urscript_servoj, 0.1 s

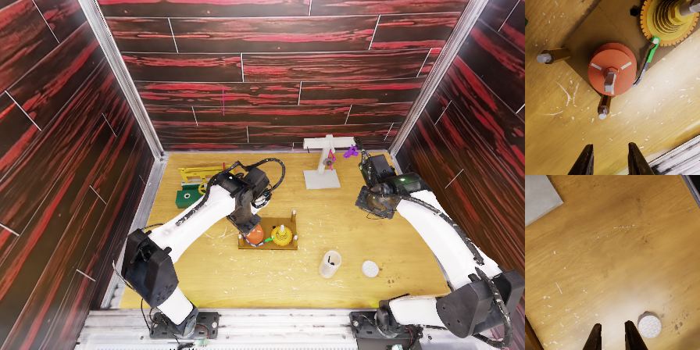R joints 15 79 76 -69 17 41, 292 -277 214, 37 -21 -90, -49 -87 0, 20. L joints -38 93 83 -75 -3 7, 250 125 168, 11 -1 -99, -69 -72 -7, 24. Camera -124 62 885, 63 0 -77, 0 -100 -1
servoj([0.2665, 1.3748, 1.3331, -1.2122, 0.3007, 0.7132]) # right
rq_move(201) # right
servoj([-0.6568, 1.6151, 1.4518, -1.3127, -0.0543, 0.1197]) # left
rq_move(188) # left

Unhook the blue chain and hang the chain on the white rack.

rq_move(200) # right
servoj([-0.7428, 1.6576, 1.4216, -1.2732, -0.0115, 0.2657]) # left
rq_move(190) # left
